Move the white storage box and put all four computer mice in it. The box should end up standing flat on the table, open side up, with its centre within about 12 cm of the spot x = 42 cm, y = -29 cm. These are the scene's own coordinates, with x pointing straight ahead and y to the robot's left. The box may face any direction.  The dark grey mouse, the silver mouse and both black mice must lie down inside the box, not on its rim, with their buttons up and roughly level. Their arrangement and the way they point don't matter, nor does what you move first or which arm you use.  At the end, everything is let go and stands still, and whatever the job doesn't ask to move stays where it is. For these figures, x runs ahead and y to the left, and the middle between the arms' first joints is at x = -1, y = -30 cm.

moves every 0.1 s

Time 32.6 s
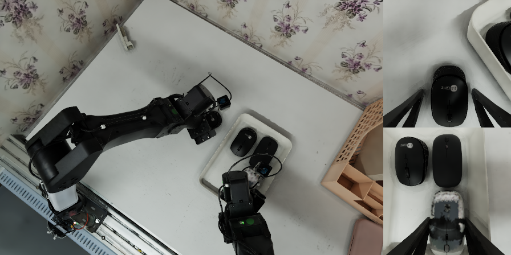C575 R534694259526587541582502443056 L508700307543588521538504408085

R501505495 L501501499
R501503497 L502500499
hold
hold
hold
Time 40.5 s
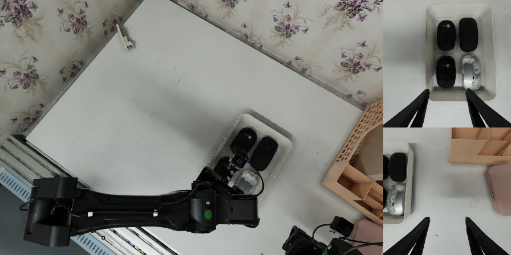C575 R567672226526588540583501444063 L517680260524589539581504441065

L496481499501498498500
L499480499502499497500
L500480499502499496500
L501480499502499496500
L501482499501499496500
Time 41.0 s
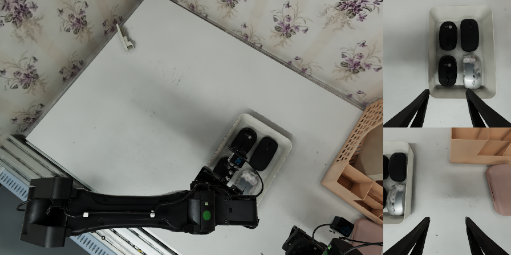C575 R567672226526588540583501444063 L516678260524588540581504442065

L501488499501499497500
L499496499
L498502500
L499503500
L499503500
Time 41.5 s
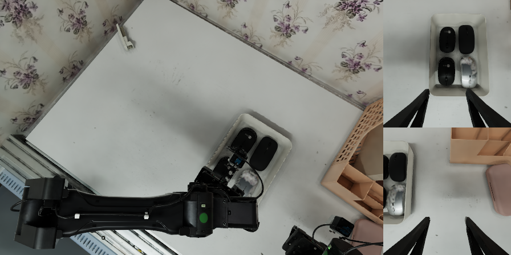C575 R567672226526588540583501444063 L517675260526587541582503442065

L500503500
L500503500
L500503500
L500503500
L500503500
L500503500
L500503500
L500503500
L500503500
L500503500
L500503500
L500503500
L500503500
L500503500
L500502500
L500502500
L500502500
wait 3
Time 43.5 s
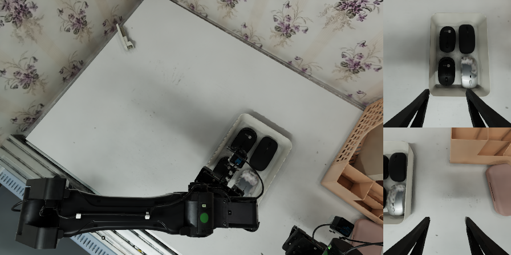C575 R567672226526588540583501444063 L517675260526588541582503442065

hold
hold
hold
hold
hold
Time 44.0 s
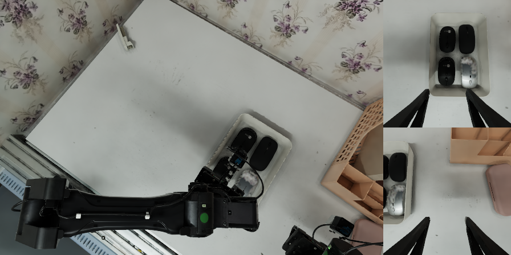C575 R567672226526588540583501444063 L517675260526588541582503442065

done
